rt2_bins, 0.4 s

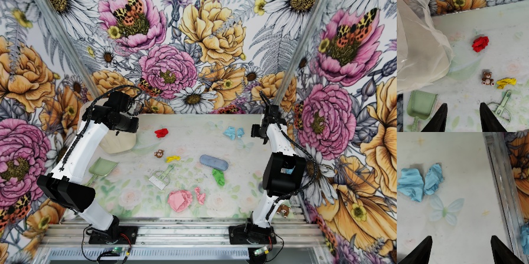R 450 -404 156, 48 -11 -87, -20 -98 1, 71. L 395 238 288, 55 3 -83, -11 -99 -11, 40. Camera -130 -72 878, 64 0 -77, 0 -100 0

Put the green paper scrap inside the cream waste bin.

0 128 128 128 128 128 128 64 100 50 92 123 140 125 144
